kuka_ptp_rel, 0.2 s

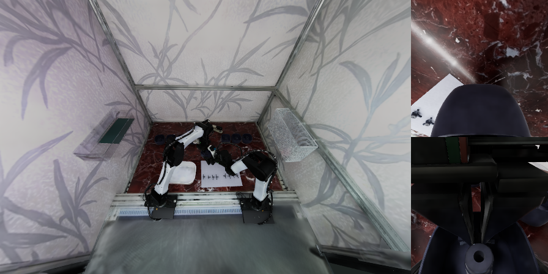R joints 40 109 34 56 -10 -3, 329 12 85, 61 73 -31, 77 -64 0, 84. L joints -34 130 116 -77 7 -88, 347 37 94, -9 -11 -99, 79 -61 -1, 10. Camera -140 32 867, 63 0 -78, 3 -100 2

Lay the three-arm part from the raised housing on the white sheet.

R: PTP_REL {A1 0.00, A2 0.00, A3 0.00, A4 0.00, A5 0.08, A6 0.00}
R: GRIP(77.5)
L: PTP_REL {A1 0.03, A2 -0.44, A3 -0.08, A4 -0.74, A5 -0.37, A6 -0.03}
L: GRIP(4.3)
